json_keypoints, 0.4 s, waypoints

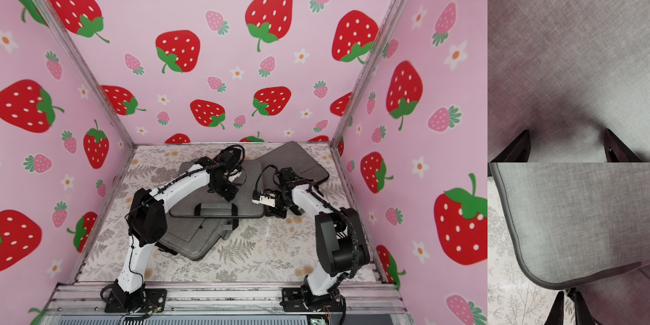R 312 -183 57, 13 39 -91, 97 -24 4, 13. L 386 2 80, 18 -14 -97, -63 -78 0, 70. Camera -92 -88 879, 63 1 -78, 0 -100 -2
{"right": {"points": [297.0, -229.3, 166.4, 296.4, -179.1, 56.2, 328.3, -186.9, 57.3]}, "left": {"points": [365.4, 19.3, 196.7, 358.2, -32.4, 79.7, 414.5, 37.3, 79.8]}}

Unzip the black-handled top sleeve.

{"right": {"points": [337.0, -227.1, 166.8, 324.4, -175.5, 58.3, 352.6, -175.9, 58.5]}, "left": {"points": [365.2, 17.4, 187.3, 356.6, -33.2, 69.8, 412.5, 37.8, 69.9]}}
